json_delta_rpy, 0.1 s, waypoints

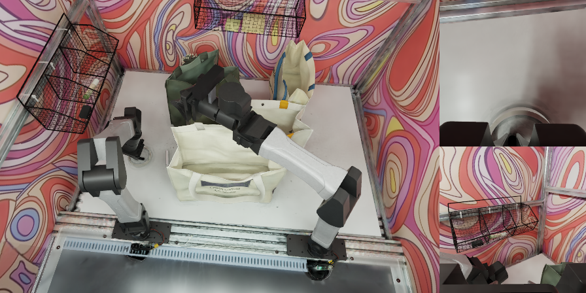R 299 176 382, 48 88 -3, 88 -48 0, 39. L 276 386 17, 1 40 -92, 100 -9 -3, 9. Camera -155 27 961, 48 3 -88, 9 -100 1

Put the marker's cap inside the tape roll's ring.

{"right": {"position": {"x": -0.5, "y": 0.5, "z": 0.2}, "rotation": {"roll": -0.1, "pitch": -0.3, "yaw": -0.5}, "grip": 0.52}, "left": {"position": {"x": 0.1, "y": 1.6, "z": 0.9}, "rotation": {"roll": 0.0, "pitch": -1.0, "yaw": -0.2}, "grip": 0.00}}
